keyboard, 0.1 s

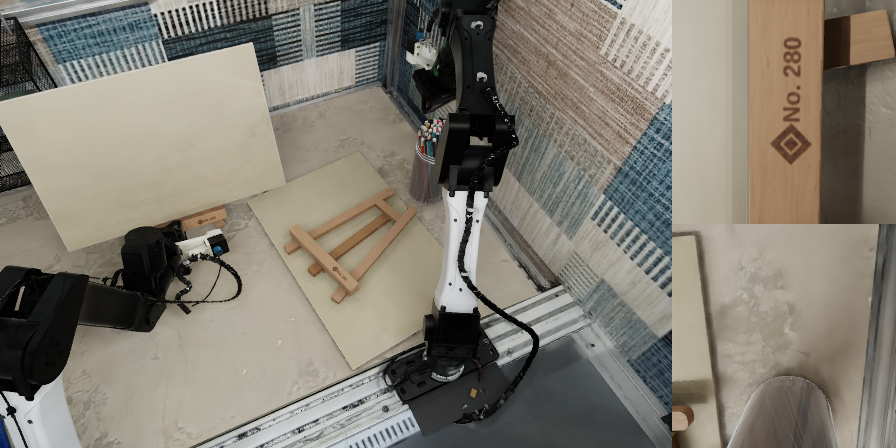R 190 665 777, -14 97 20, 90 4 44, 12. L -320 805 566, -1 38 93, 14 92 -37, 22. Camera 863, 0 81 59, 100 0 0

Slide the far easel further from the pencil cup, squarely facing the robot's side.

R> x1 L> a1 f1 s1 k1 z32
